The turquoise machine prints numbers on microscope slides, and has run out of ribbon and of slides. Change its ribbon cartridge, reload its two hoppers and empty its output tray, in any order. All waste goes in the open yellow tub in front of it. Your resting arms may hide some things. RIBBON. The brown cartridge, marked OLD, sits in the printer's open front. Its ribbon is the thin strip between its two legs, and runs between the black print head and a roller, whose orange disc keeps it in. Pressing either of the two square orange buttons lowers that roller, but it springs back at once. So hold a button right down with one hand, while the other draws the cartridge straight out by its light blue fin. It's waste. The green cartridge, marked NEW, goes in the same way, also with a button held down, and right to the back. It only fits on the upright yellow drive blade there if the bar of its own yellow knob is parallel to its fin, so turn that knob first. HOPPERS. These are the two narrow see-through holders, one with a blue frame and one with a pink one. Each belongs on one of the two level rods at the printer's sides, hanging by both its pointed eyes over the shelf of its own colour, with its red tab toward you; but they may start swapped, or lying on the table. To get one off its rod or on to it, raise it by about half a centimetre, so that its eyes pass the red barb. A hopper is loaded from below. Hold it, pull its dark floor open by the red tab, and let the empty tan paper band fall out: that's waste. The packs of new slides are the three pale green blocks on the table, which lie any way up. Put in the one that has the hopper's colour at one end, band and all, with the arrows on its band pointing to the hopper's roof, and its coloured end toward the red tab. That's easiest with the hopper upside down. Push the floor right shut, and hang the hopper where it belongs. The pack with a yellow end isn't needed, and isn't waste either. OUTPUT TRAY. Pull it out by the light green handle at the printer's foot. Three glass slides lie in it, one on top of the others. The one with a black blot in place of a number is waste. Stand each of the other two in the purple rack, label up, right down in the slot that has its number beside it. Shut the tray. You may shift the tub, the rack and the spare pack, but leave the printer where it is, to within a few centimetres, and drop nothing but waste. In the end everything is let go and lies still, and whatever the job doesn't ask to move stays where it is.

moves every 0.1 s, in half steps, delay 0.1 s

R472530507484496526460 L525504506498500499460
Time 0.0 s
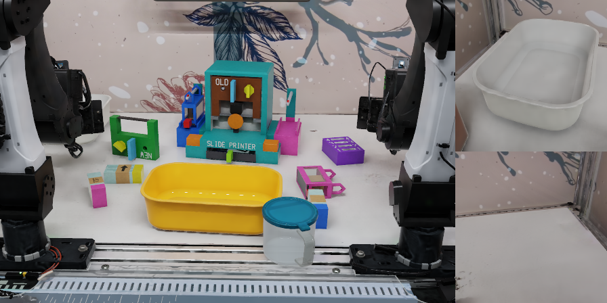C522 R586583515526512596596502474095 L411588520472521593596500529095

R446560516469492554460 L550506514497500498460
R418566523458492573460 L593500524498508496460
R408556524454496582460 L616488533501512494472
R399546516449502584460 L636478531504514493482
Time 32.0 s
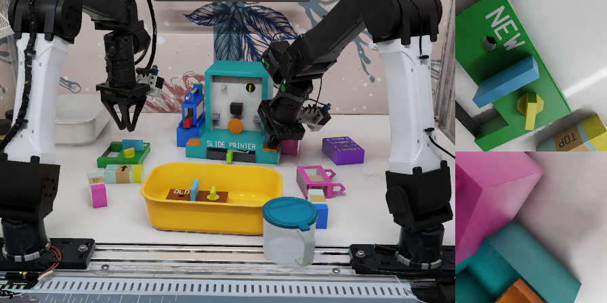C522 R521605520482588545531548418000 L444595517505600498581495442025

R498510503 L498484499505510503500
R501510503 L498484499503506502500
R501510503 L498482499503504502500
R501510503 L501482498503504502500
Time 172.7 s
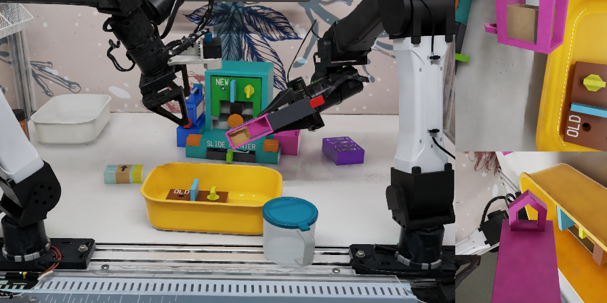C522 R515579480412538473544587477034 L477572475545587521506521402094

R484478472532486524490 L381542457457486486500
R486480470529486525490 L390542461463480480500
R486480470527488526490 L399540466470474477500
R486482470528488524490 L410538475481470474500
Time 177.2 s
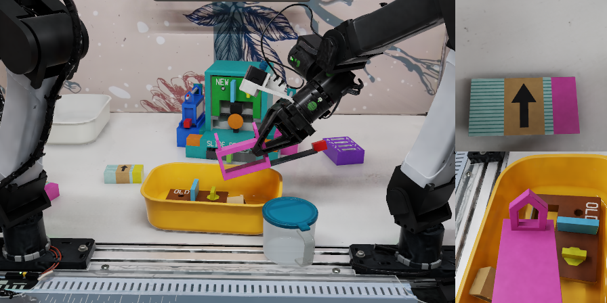C522 R511584459422560481493521597034 L405605469531578554589495455094

L476522528502486508500
L476534532502486508500
L493542531500490504500
L503538530501494503500
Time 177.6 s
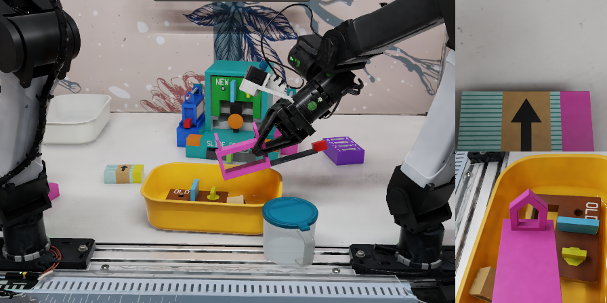C522 R511584459422560481493521597034 L405610472529578555591496458094

L499522528502496504500
L495510523504498505500
L492504516501498506500
L494502510
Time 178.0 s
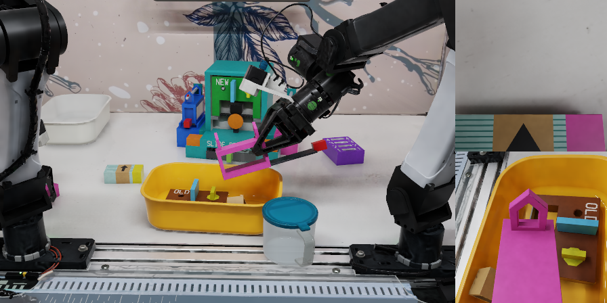C522 R511584459422560481493521598034 L406613475529578555591496458094

L496504507
L495502504
L495502504
L495502504
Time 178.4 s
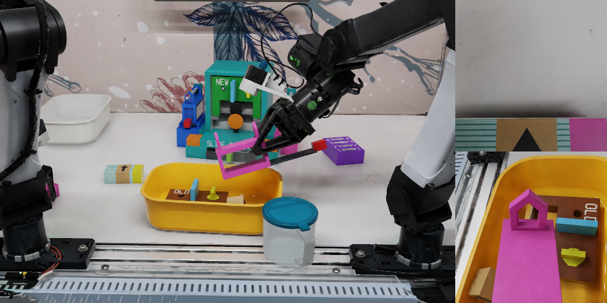C522 R511584459422560481493521598034 L406613476529578555591496458094

L495502504
L498502503
hold
hold
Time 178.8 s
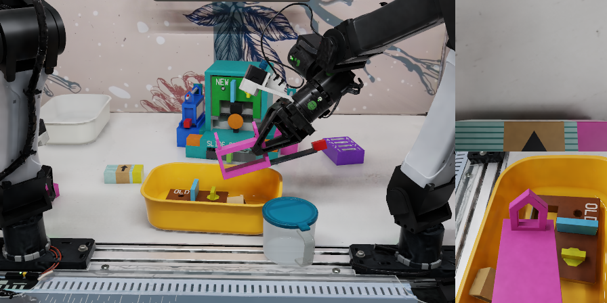C522 R511584459422560481493521598034 L405613476528579555591497458094

hold
hold
hold
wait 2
L501500498501500498471
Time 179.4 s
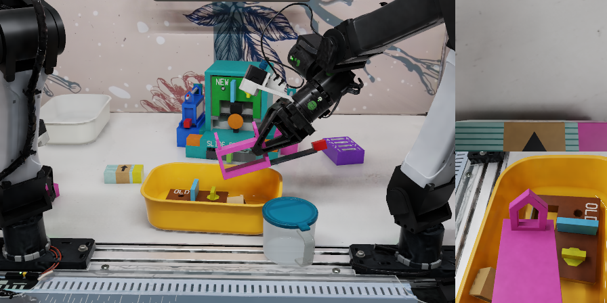C522 R511584459422560481493521597034 L406613476527579555591497459094

L501500498501500498471
L500500500501500498484
L501500498501500498491
L503500499501500498490
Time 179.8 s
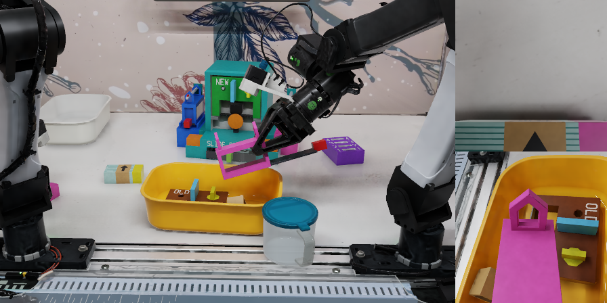C522 R511584459422560481493521597034 L406614476527579555591497459076

L503500499501500498490
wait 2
L510474495496500495490
L517448487494500491490
L515426491493496489490
L504412500496490491490
R500484496477512500490 L531422500487490476490
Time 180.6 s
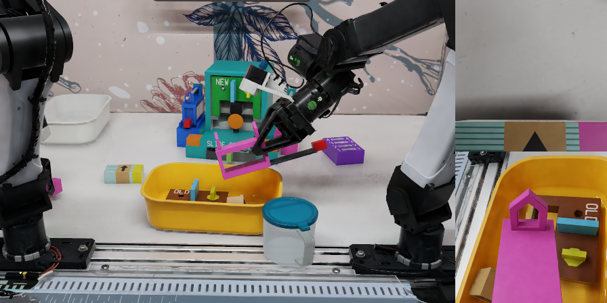C522 R511584459422560481493521597034 L408610474530580552591492459076

R502470489453524500490 L564436492476492462490
R507468493435534495490 L598438485462496451490
R515476495424540491490 L615432484455496447490
R523490497415546485490 L618422483445494448490
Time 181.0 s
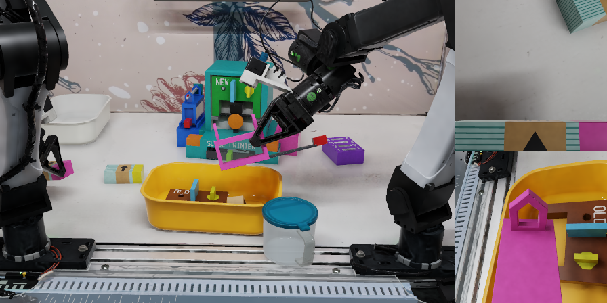C522 R510579458420556478501538593034 L417600473542580542589474462076

R524504496407548483490 L616420482440490449490
R523508493401546482490 L614418478432488454490
R520506494401546482490 L613418476431488460490
R517500496400544483490 L613414473428488468490
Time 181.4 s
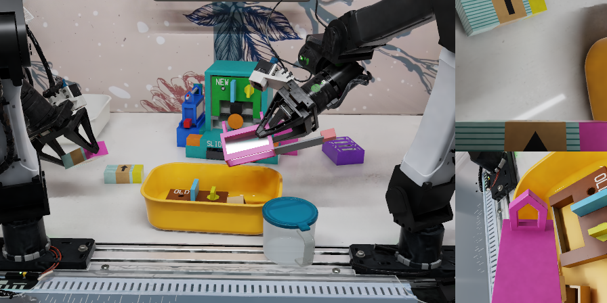C522 R513578458419552474524570567034 L435591471559579517580447471076

R513494494402544484490 L612414470429490475490
R512490496399544485490 L612412470431492483490
R512486496398542487490 L611412467435494488490
R514486497396542486490 L611414465439494496490
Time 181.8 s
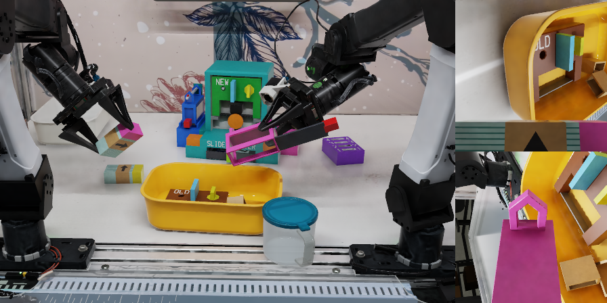C522 R515576458416546471540588525034 L452581467566575490574433489076

R514486497394540485490 L607414463443494498490
R516488493393540484490 L606416464450494502490
R516488493391538483490 L604418468456492503490
R516488493391538483490 L604422468463492508490
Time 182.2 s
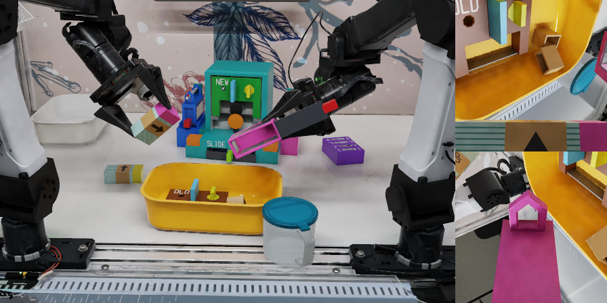C522 R516574458413537469546586476034 L469571462564571469575433502076

R516490493389536481490 L601426468467492508490
R515490495390534484490 L601428466469492509490
R512492496392530485490 L599430465471490508490
R507492497403526490490 L595432464477492507490
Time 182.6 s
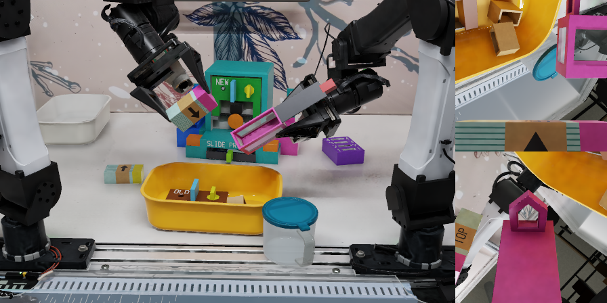C522 R518571459410529468543561434034 L486563457559569459578439510076

R501492498413522493490 L587432464481492505490
R501496498432516496490 L576446472486494501490
R502504497447512495490 L565460474489498498490
R505508496461508495490 L552490492492498498490
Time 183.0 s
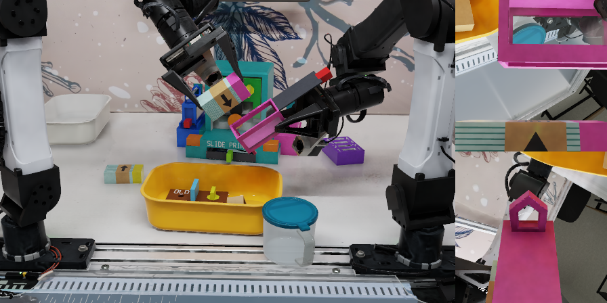C522 R517570460408521468537536415034 L498557451556569453581444515076

R506508494470506496490 L545510507495498497490
R507508493474504496490 L532508513497496493490
R507510493477504495490 L525500508500498493490
R507510493479504496490 L516490500500500493490
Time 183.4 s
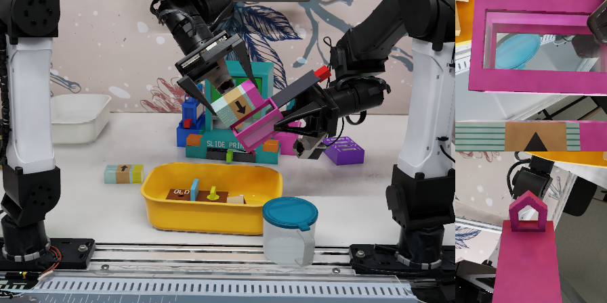C522 R517570461407519469536530412034 L503560452555568452582446517076

R507508493483502497490 L513486498500500493490
R504506493488502497490 L511486497499500494490
R501504494492500498490 L511484497
R500502496 L509484496
